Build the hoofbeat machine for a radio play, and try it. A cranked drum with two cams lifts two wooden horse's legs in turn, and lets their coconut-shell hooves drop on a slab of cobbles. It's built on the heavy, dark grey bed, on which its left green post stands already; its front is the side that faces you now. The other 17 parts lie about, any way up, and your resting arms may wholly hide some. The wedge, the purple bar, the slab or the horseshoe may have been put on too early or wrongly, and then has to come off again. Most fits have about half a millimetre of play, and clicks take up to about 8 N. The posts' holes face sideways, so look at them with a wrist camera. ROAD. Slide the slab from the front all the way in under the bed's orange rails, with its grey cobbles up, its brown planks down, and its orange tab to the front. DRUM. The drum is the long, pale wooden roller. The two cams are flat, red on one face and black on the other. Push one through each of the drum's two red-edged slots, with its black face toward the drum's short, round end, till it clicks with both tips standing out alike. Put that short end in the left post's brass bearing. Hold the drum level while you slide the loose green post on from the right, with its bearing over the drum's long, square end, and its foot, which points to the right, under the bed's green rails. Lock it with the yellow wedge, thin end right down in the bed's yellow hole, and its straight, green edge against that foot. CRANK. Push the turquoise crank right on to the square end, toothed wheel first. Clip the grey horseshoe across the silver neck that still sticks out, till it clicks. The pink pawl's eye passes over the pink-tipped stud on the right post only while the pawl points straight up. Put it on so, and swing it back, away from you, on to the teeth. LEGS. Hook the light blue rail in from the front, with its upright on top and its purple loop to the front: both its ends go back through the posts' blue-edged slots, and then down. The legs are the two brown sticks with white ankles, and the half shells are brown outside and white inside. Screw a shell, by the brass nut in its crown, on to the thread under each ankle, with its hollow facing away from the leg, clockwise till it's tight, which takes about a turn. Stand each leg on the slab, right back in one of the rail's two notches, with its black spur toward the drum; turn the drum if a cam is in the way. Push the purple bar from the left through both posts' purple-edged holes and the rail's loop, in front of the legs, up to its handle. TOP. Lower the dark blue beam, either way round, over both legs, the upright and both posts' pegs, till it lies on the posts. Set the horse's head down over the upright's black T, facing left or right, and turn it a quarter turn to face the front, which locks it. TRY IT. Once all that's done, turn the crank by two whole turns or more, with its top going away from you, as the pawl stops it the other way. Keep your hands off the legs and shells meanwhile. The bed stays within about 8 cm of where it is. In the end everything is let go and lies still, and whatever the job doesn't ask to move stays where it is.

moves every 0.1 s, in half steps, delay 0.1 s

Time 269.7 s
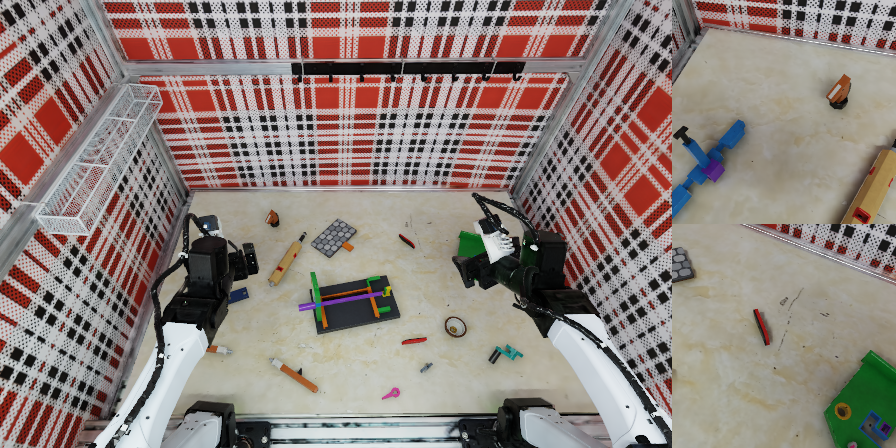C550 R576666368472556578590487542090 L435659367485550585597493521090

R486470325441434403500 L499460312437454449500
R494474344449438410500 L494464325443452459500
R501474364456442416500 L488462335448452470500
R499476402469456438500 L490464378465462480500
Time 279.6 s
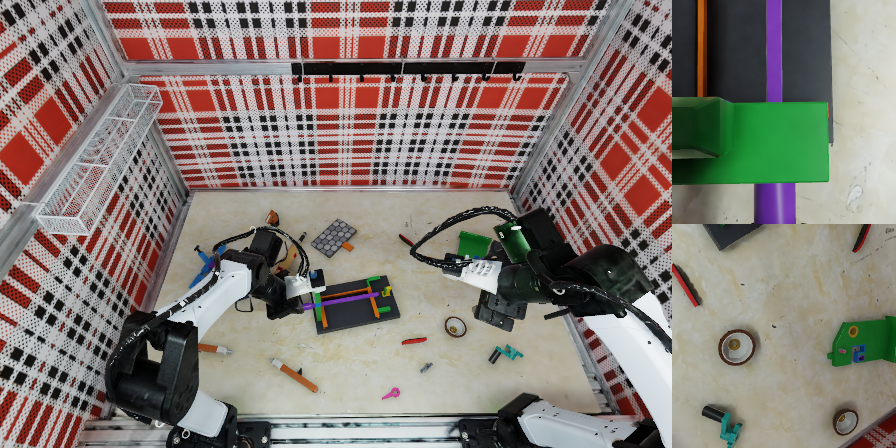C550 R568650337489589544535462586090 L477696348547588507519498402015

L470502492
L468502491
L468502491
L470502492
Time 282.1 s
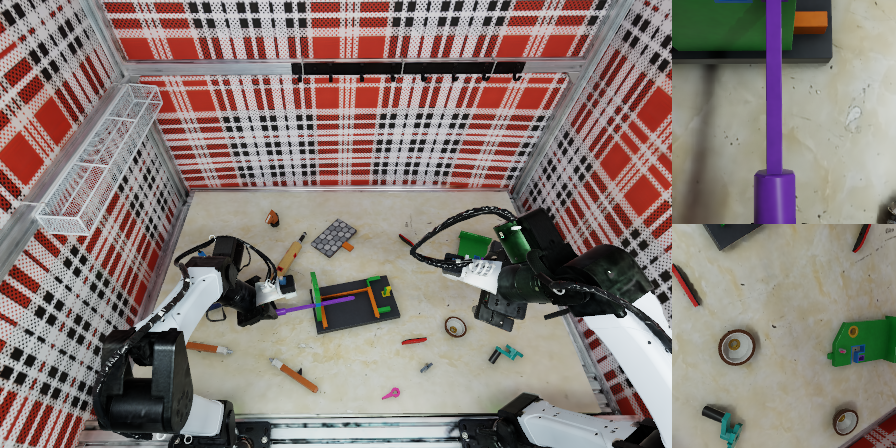C550 R568650337489589544535462586090 L460697345549587509520499402016

L444498488
L446498489
L446498489
L446498489
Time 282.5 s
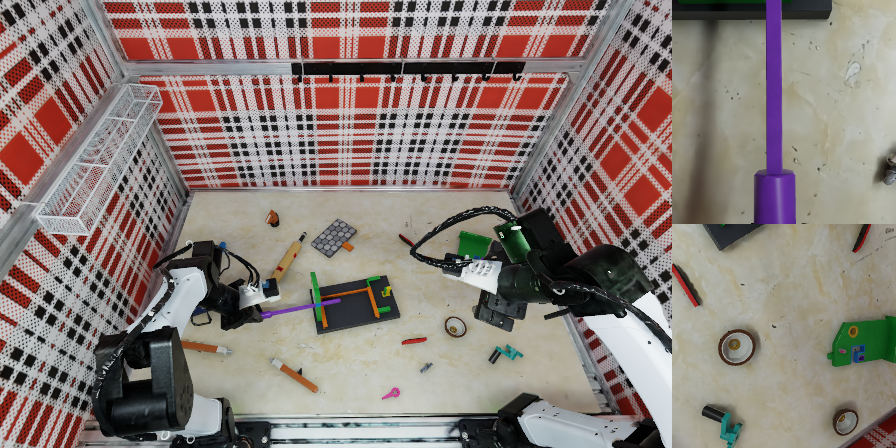C550 R568650337489589544535462586090 L452697343549587509520500402016

L445498491
L446498489
L447498492
L446496494
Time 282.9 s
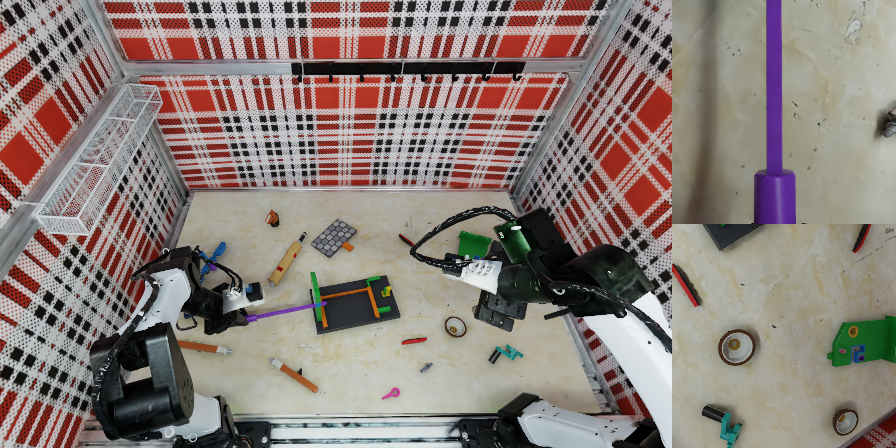C550 R568650337489589544535462586090 L443697341549587511520501402015

L446494494
L448494493
L466494494
L488494493495506501490
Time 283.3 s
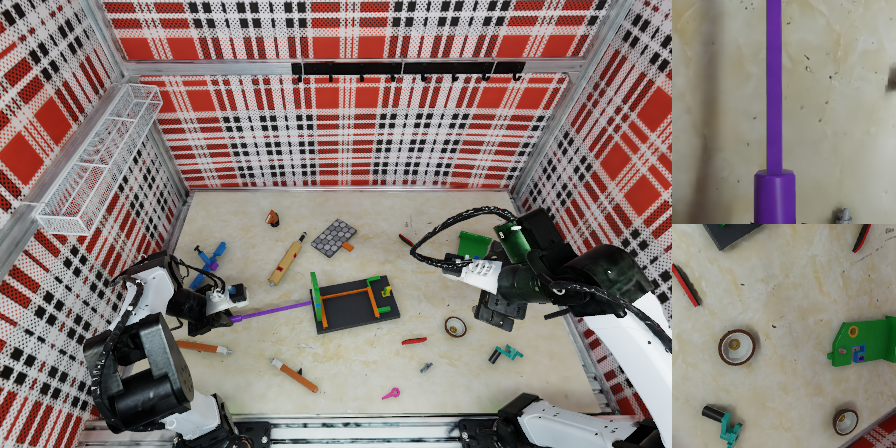C550 R568650337489589544535462586090 L434697342547587514522504403015

L503496488492506498490
L504496489492504498490
L504494489490504497490
L504494489490504497490
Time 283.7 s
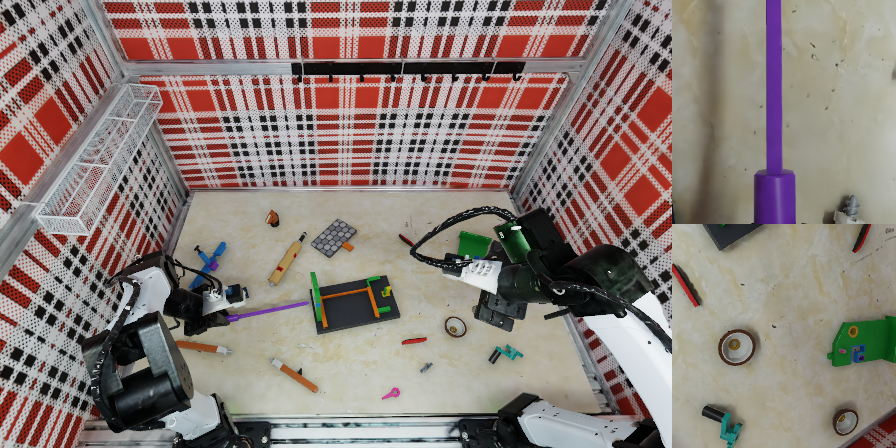C550 R568650337489589544535462586090 L434697341546588514521504402015

L504496489492502498490
L504498489494502499490
L505498491
L503498495
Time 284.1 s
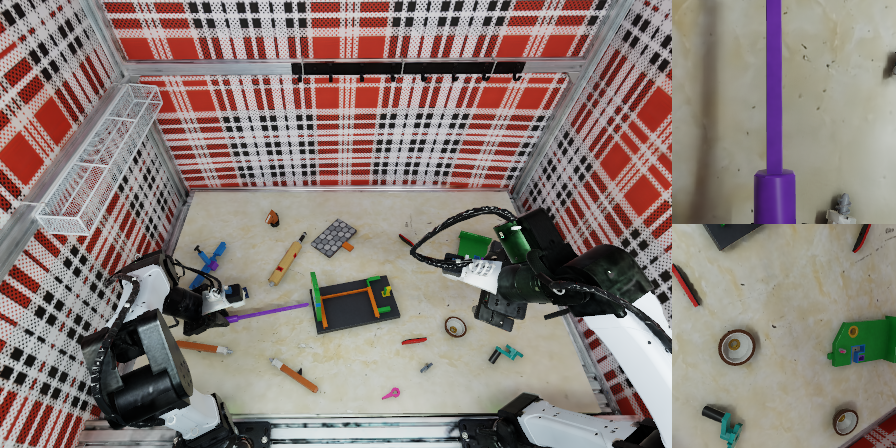C550 R568650337489589544535462586090 L434697340547587510520501402016

hold
hold
hold
hold
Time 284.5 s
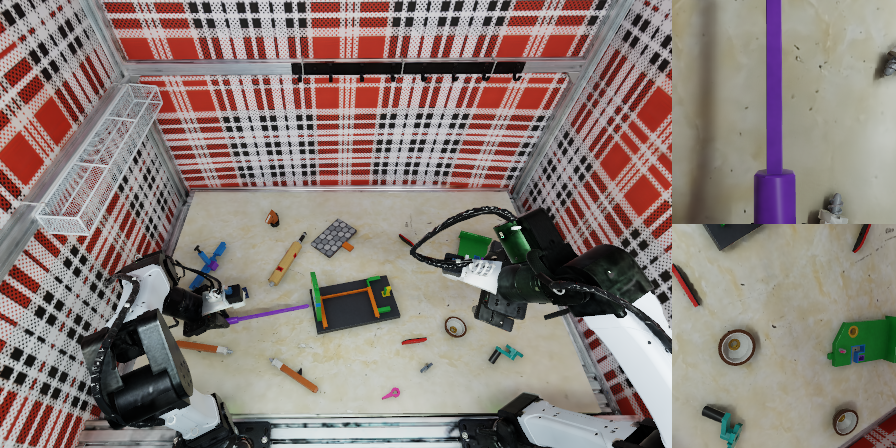C550 R568650337489589544535462586090 L434697340547587510520500402016

L499488502500498500490
L499474502497496501490
L492476518496488502490
L486486531495482504490
L469502561493462508490
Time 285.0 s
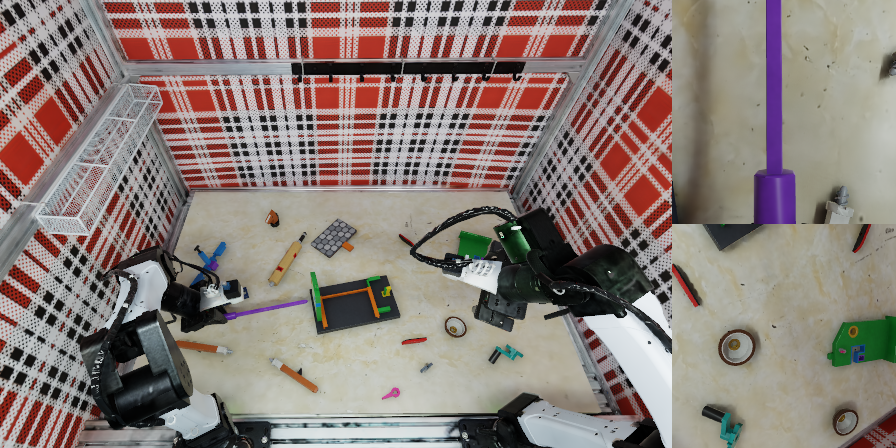C550 R568650337489589544535462586090 L433693342546588511522501402015

L455516589492446509490
L440526627496428511490
L432532652502414513490
L439542664507408509490
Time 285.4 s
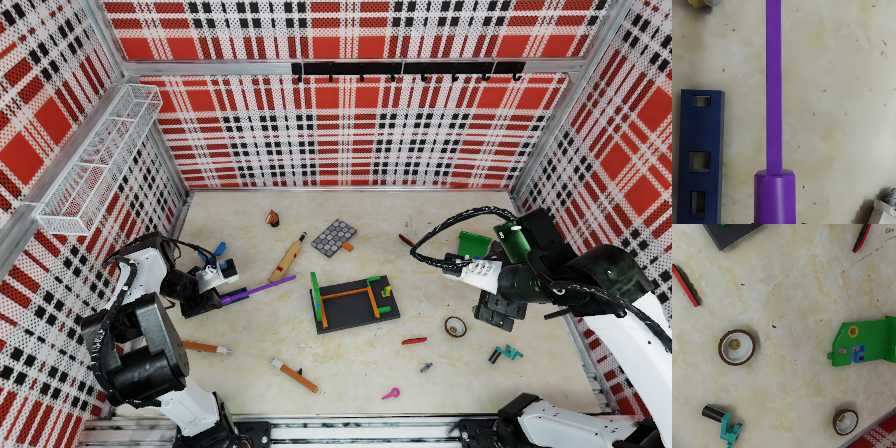C550 R568650337489589544535462586090 L426696357538591517548496413015

L447548666513406505490
L460548652515416502490
L468542639519426499490
L476530613521444500490
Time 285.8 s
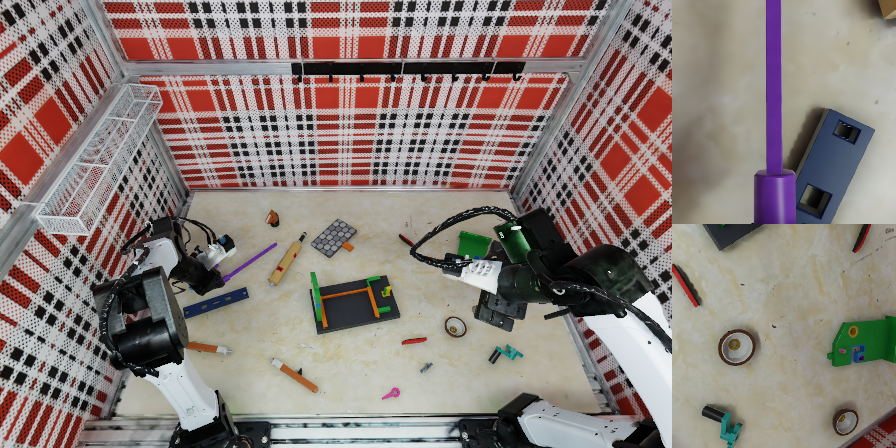C550 R568650337489589544535462586090 L421707376528592529578496437015

L480522593521460500490
L484526567519476504490
L487536550516486505490
L490536533511492504490
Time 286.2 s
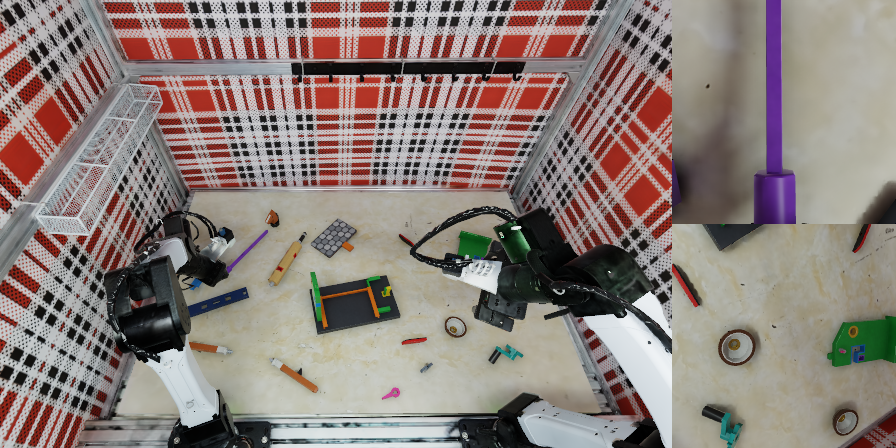C550 R568650337489589544535462586090 L420712385524591535586498449016

L494538518508496502490
L498528511506498501490
L498518511508498502490
L499516506505498503490
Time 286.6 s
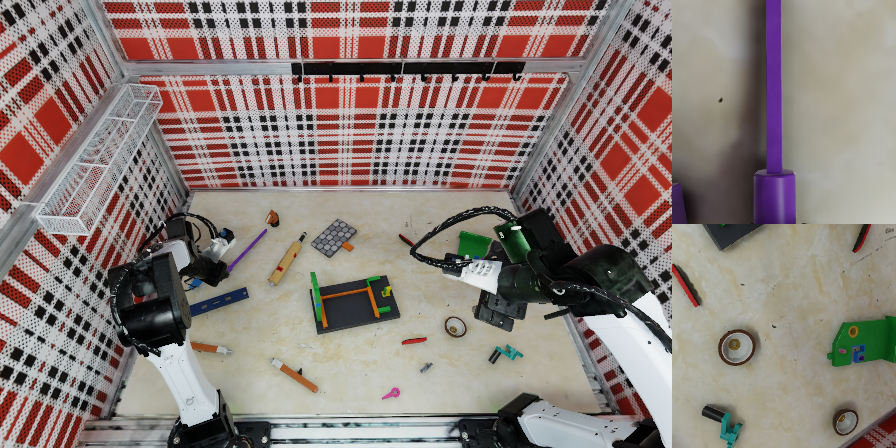C550 R568650337489589544535462586090 L419715386523590537586499449016

L499516506
L500514504
L500514504
L498512503
